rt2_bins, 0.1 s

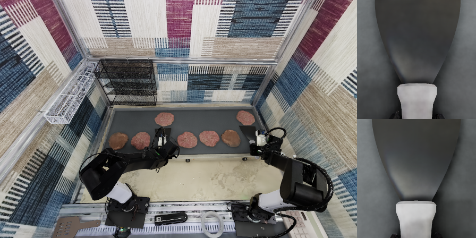R 351 -379 52, 69 1 -72, 2 -100 0, 31. L 292 168 54, 69 11 -72, 14 -99 -2, 31. Camera -133 55 865, 63 4 -77, 7 -100 1

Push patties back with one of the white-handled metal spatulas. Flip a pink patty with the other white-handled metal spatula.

0 128 128 128 128 128 128 255 124 131 136 131 136 129 255
